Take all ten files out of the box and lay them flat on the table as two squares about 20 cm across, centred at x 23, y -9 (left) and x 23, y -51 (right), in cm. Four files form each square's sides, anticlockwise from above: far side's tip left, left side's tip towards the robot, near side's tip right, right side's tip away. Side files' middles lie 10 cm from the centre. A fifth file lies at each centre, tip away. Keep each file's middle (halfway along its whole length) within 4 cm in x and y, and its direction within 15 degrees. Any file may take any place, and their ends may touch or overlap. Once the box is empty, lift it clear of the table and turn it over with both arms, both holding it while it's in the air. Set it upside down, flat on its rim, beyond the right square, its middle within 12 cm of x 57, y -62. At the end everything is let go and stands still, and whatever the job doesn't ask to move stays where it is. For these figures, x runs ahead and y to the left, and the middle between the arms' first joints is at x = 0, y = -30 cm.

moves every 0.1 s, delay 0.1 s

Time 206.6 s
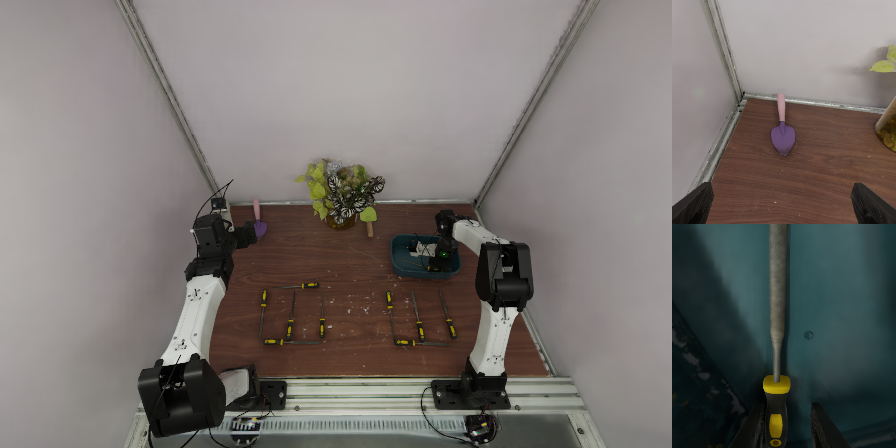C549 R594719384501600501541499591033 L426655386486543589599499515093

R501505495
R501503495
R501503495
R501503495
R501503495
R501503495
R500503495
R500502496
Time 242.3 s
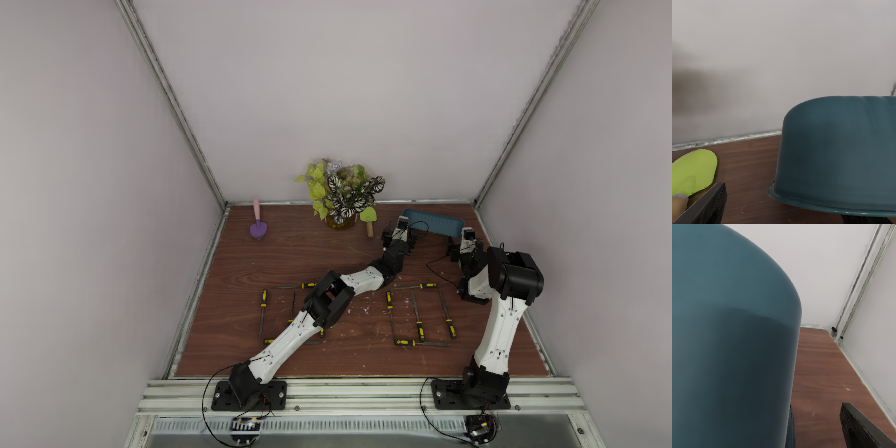C549 R623708413510511599598485492075 L565698421527501596596501473075

R488480482499512510500
R491485481496514512500
R495491481492515513500
R498508480490512510500 L499502495
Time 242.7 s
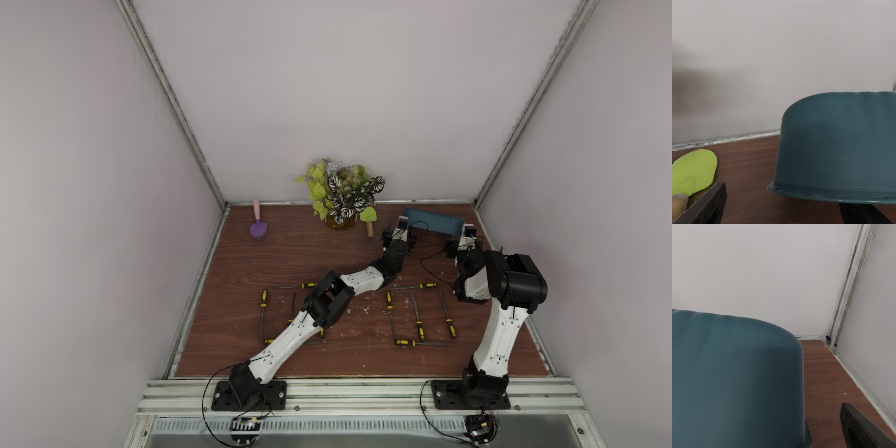C549 R618698409517507598598493484075 L565698421527501596596501473075

R501523478489509507500 L497506490
R501535478489506504500 L496511486
R499538478490504502500 L495507485
R497533482493503501500 L498500485501500498500
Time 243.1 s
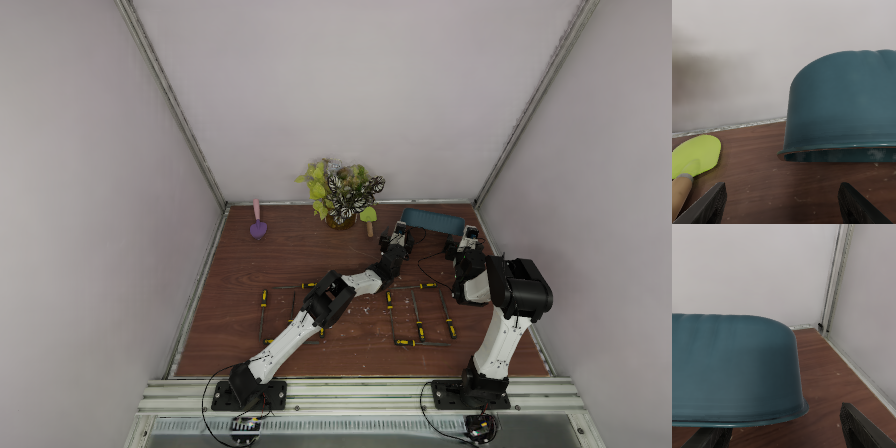C549 R617698404524514596597501475075 L563705419526504596596503474075

R496531484496502500500 L501496485501500497500
R496531485497501500500 L502498486498500498500
R496531485497501500500 L501502487494500498500
R496529486496501500500 L499508488489500500500
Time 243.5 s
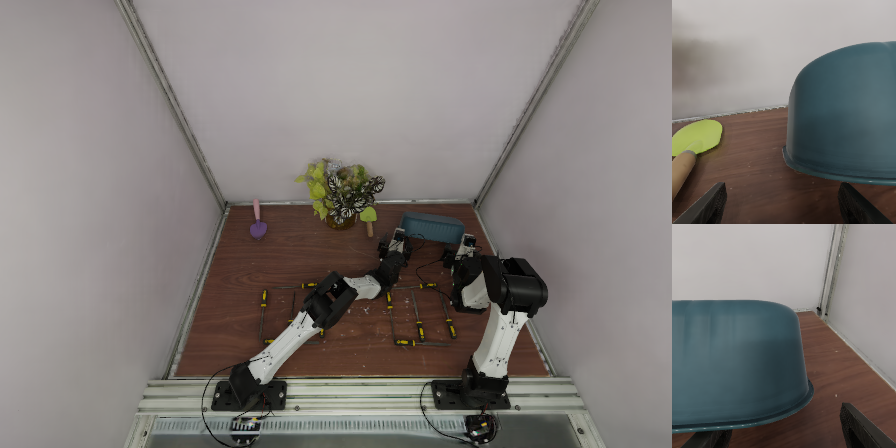C549 R616705399525517595597500474075 L562709414527507596596503473075

R496527487495501501500 L499513489485499502500
R496528487488501503500 L499518489480499505500
R496531486481501504500 L499523487476500506500
R496533484476501506500 L498525485474500508500
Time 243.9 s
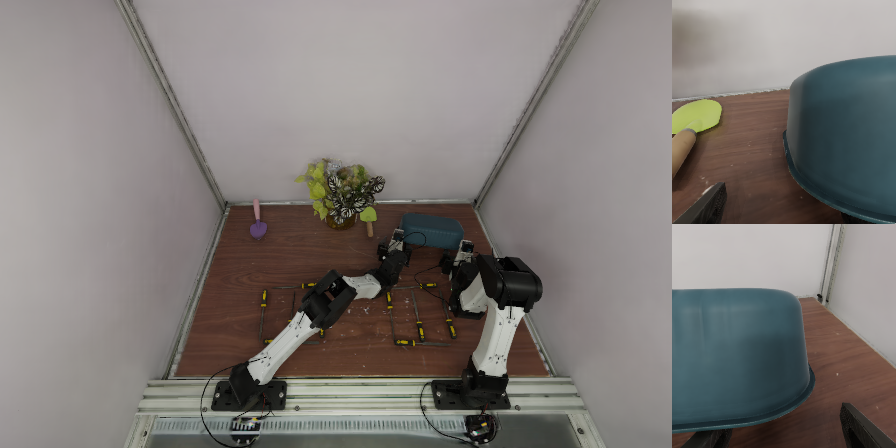C549 R615710397525520595597501474075 L561712413526517595596501473075

R495530483474501506500 L499523484474500508500
R494529480474500506500 L499518482476500507500
R493530478474500506500 L498512480478501506500
R492526476477499505500 L497506476481501505500
